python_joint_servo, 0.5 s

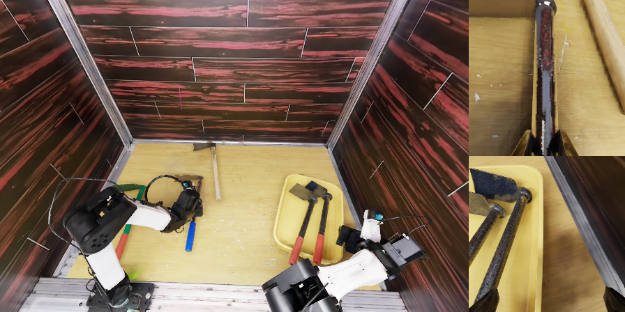R joints -68 51 31 -36 -37 -37, 178 -470 137, 72 -19 -67, -30 -95 -6, 89. L joints -37 103 37 20 -21 -33, 348 114 18, 72 -12 -68, 0 -98 18, 20. Camera -116 -69 826, 68 2 -73, 3 -100 0
right.servo_j([-1.189, 0.889, 0.546, -0.632, -0.649, -0.639])
right.gripper.move(0.089)
left.servo_j([-0.643, 1.792, 0.643, 0.353, -0.359, -0.578])
left.gripper.move(0.020)

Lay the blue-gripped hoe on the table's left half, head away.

left.servo_j([-0.637, 1.707, 0.630, 0.326, -0.351, -0.579])
left.gripper.move(0.041)
